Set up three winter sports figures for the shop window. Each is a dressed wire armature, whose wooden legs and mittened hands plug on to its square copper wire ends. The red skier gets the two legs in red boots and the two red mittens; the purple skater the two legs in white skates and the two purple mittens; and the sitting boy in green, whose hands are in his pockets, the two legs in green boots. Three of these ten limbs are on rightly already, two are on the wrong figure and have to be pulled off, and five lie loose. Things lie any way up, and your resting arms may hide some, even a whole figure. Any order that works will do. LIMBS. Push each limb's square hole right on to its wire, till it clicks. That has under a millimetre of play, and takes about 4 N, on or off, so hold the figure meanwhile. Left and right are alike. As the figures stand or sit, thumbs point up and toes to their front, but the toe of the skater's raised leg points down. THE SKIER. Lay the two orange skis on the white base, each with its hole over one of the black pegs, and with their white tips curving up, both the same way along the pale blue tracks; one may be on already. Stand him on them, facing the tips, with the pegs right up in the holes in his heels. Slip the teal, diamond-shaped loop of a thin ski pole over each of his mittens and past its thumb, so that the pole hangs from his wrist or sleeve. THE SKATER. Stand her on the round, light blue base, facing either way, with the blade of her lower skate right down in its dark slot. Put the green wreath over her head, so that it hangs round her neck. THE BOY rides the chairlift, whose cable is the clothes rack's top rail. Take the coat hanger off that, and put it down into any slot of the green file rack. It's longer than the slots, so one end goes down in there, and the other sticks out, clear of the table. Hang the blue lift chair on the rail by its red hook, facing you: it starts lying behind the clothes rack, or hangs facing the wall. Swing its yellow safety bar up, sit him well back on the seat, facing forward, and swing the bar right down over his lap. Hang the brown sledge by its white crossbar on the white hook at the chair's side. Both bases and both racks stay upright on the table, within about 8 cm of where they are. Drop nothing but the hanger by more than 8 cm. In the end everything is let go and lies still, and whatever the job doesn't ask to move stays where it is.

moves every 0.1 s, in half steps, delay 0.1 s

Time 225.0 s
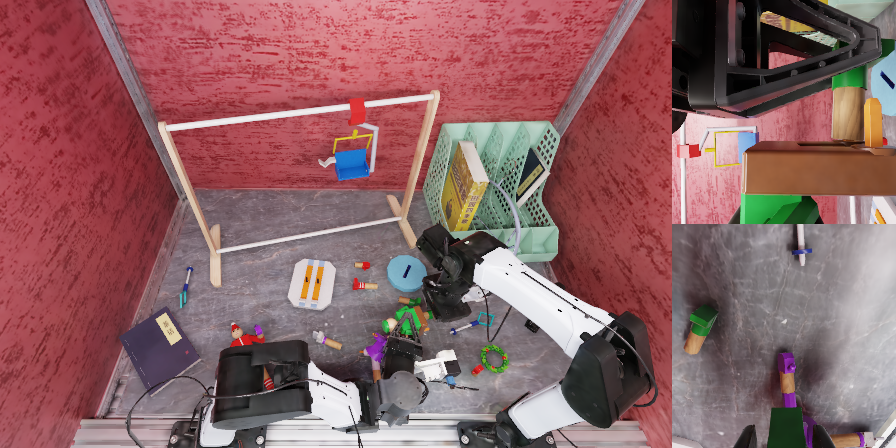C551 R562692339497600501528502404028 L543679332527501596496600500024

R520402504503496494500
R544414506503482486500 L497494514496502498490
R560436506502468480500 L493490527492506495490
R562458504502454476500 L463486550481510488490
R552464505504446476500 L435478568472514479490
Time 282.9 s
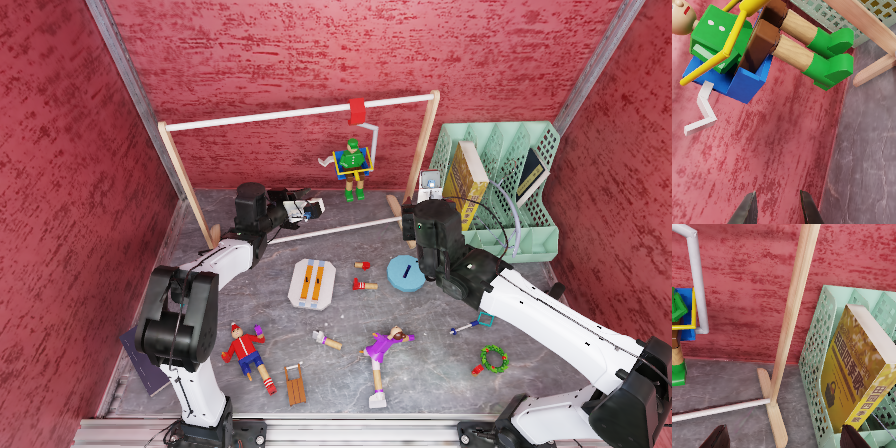C551 R552639380510522597598483494058 L488665408565519574530583452025

L502536462446484476505
L506538458446484476505
L511538453446484476505
L513536453446484476500
L511536449446482476500
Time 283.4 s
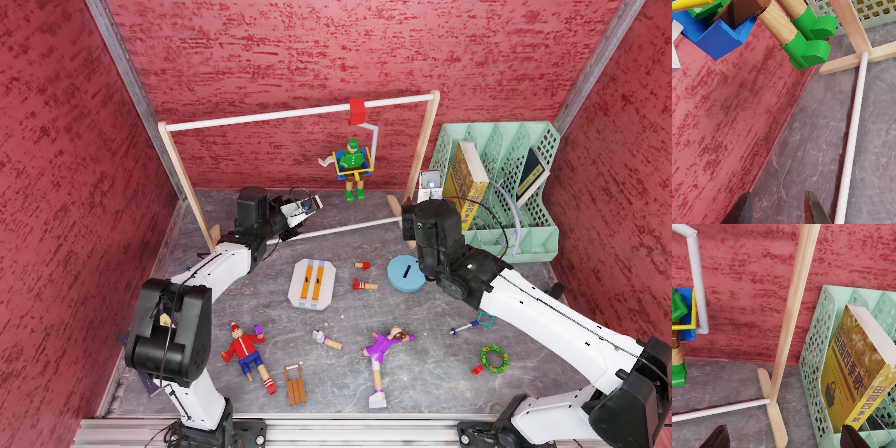C551 R552639380510522597598483494058 L487671402559534573547559434031

L513536447448482479500
L516538441448480479506
L516536439448480481506
L517536433446478480505
L515536433448478481500
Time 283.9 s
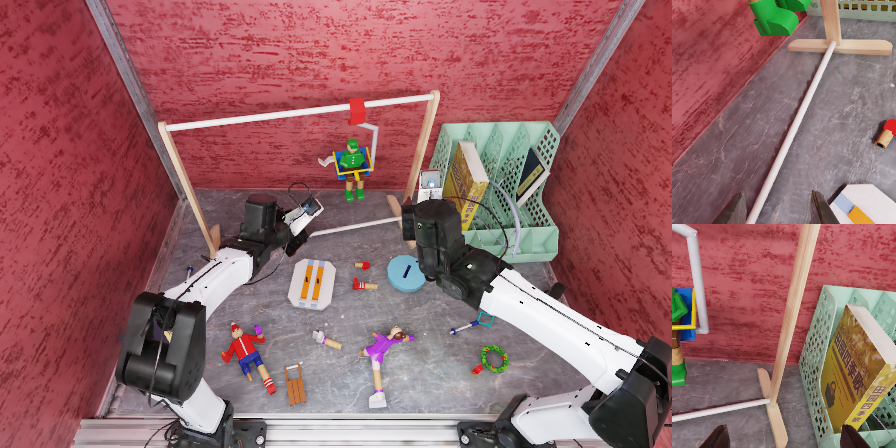C551 R552639380510522597598483494058 L488677392555550567562530427037

L516538427448476483500
L516538423445476484500
L518538419445474486506
L517536417447472487506
L515536413447470488506
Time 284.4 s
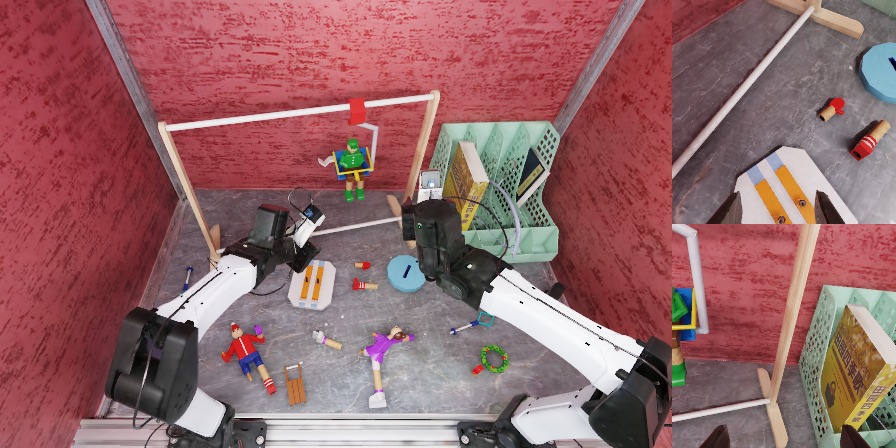C551 R552639380510522597598483494058 L491683379550565557575501433043

L511536409447470490500
L510536405446468492505
L508536400446468494500
L507538394448466499505
L503538392448466501500
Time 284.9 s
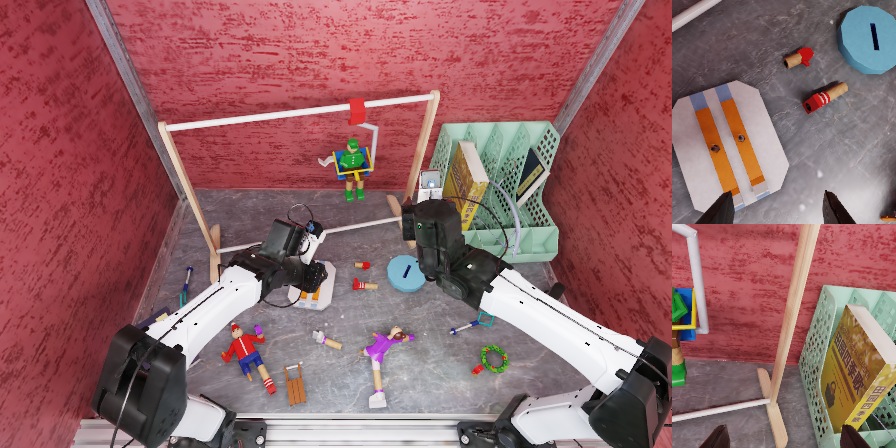C551 R552639380510522597598483494058 L494688362544578544585480451051

L498538387447464503506
L492536385449462507500
L488536380449460511506
L485536376450458513500
L475538371452458517508
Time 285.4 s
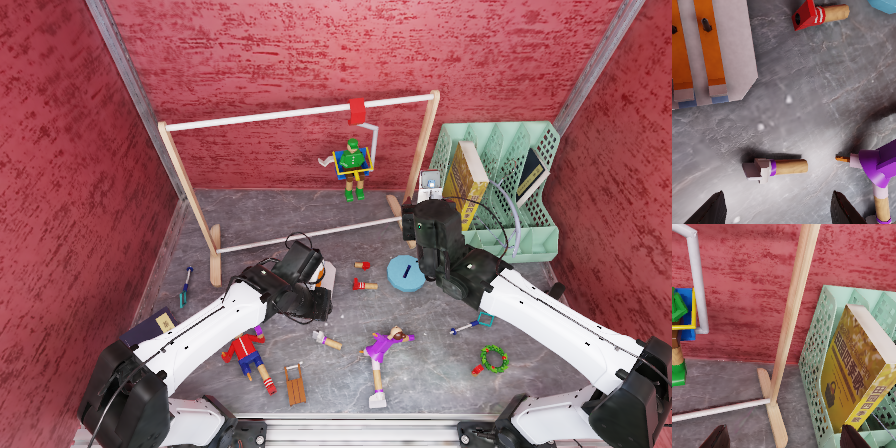C551 R552639380510522597598483494058 L496692340535590528593471477059

L467538368454456521506
L457540367457454528500
L451542366461454532500
L443556369464454537500
L437564373468454539500
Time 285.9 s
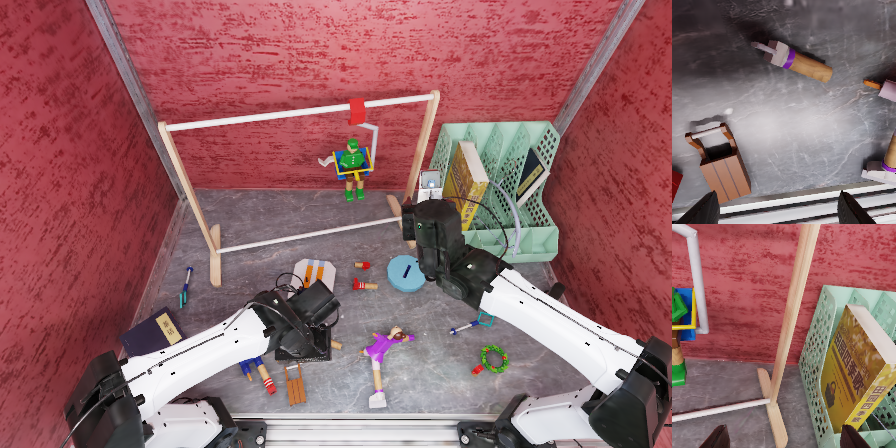C551 R552639380510522597598483494058 L492698315519598511598481504066

L443576408476462534500
L456580439485472525500
L473554473494480516500
L489530491499488508500
L502510500500494504500
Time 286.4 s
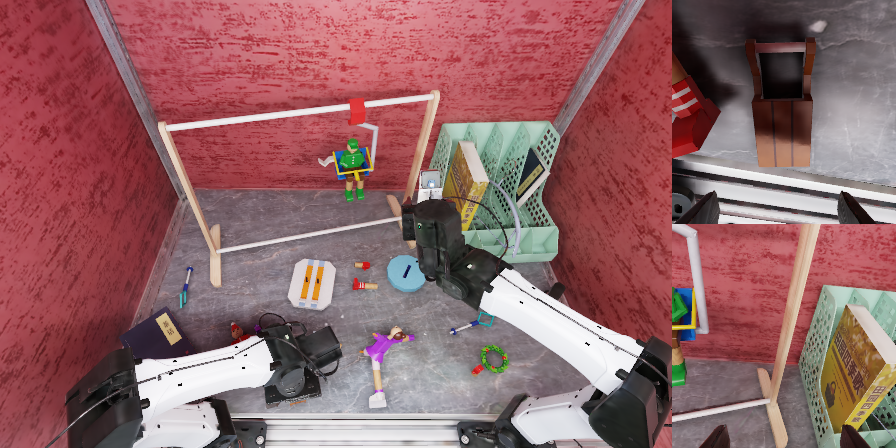C551 R552639380510522597598483494058 L484711300502600501597498523066

L498506498
L492506495497500508500
L492506495497502506500
L492506495497502506500
L494502495
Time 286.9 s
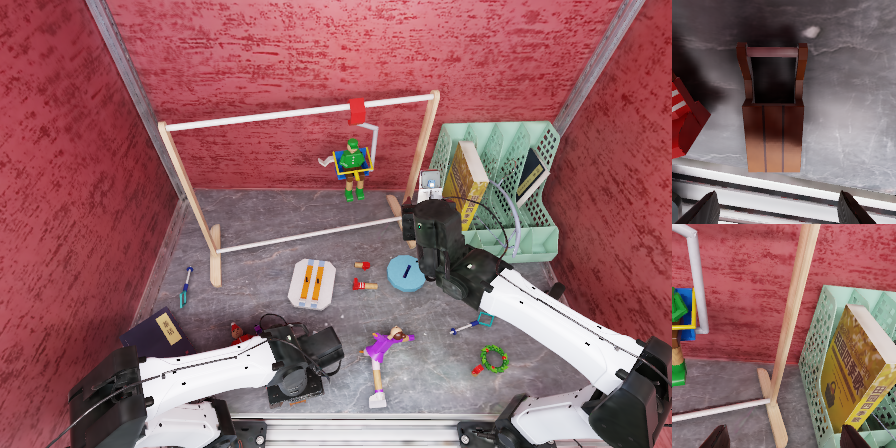C551 R552639380510522597598483494058 L485712301503600502597497525066

L494502495
L494500495
L496500498
hold
hold
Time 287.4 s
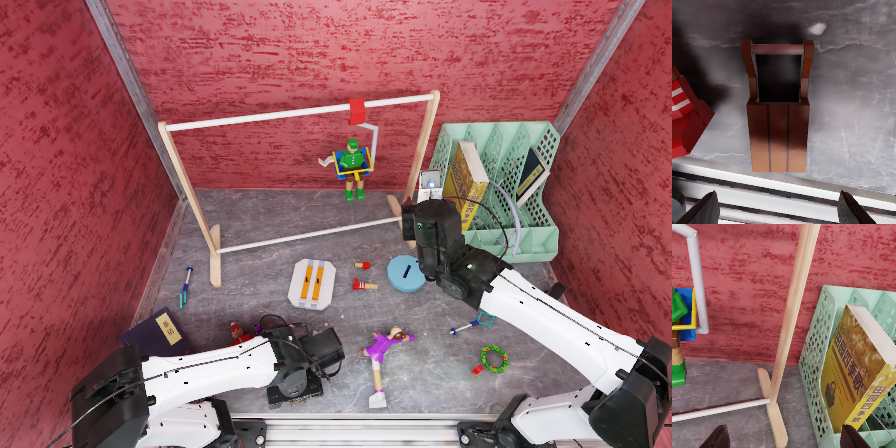C551 R552639380510522597598483494058 L484712301501600501597499525066

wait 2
L500518502
L500532502502502500500
L500534502
L506534505
L511528507504502496500
L511528507
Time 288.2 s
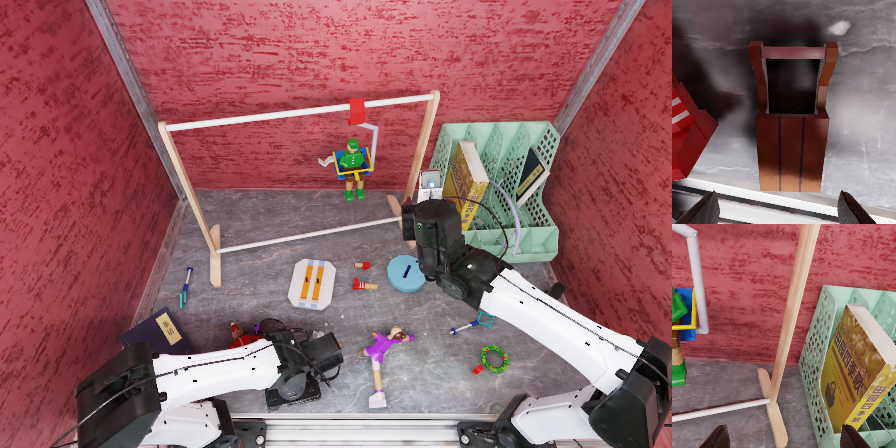C551 R552639380510522597598483494058 L483717300498600500597502525066

L510522505
L510520505503500494500
L510518505
L508520505
L506522505
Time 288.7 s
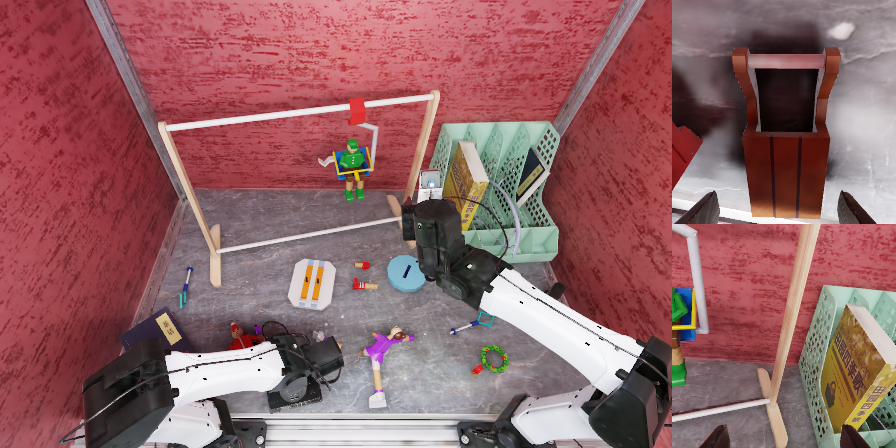C551 R552639380510522597598483494058 L483721300499600501597501524066

L506516505
L506510503
L508506503
L506504503
L504504502
